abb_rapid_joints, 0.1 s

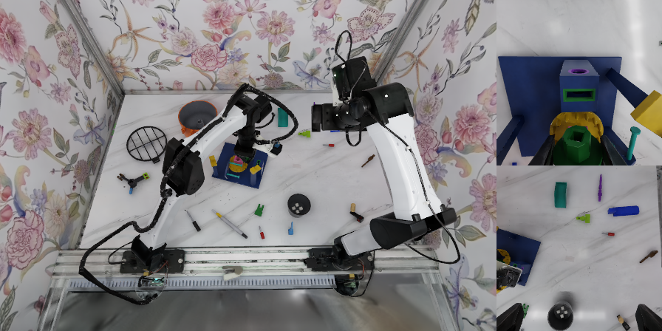R joints 18 84 110 -85 9 15, 303 -234 337, 52 0 -85, 1 -100 1, 94. L joints -41 137 134 -88 6 67, 336 -8 107, -8 -7 -99, -96 29 6, 38. Camera -159 4 903, 50 -1 -87, -1 -100 0
T_ROB_R: MoveAbsJ [17.9,84.5,110.2,-85.2,9.4,14.6], vmax, fine, tool0;
T_ROB_R: g_MoveTo 93.8;
T_ROB_L: MoveAbsJ [-41.1,137.2,134.2,-88.0,6.0,66.6], vmax, fine, tool0;
T_ROB_L: g_MoveTo 37.9;

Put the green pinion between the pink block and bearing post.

T_ROB_L: MoveAbsJ [-41.0,137.1,134.5,-88.4,7.1,67.0], vmax, fine, tool0;
T_ROB_L: g_MoveTo 0.0;
